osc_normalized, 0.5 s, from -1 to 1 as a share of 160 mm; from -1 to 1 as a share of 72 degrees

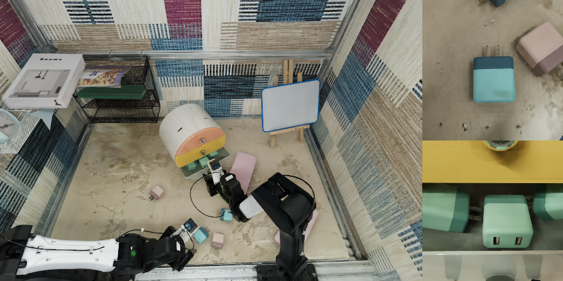R 375 -57 62, 82 45 -34, 48 -88 0, 50. L 99 30 79, 41 -49 -77, -77 -64 0, 69. Camera -112 -45 889, 63 -2 -78, -3 -100 0

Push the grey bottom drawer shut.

[-0.002, 0.001, -0.003, 0.000, 0.000, 0.000, -0.12, 0.000, 0.000, 0.000, 0.000, 0.000, 0.000, -0.54]
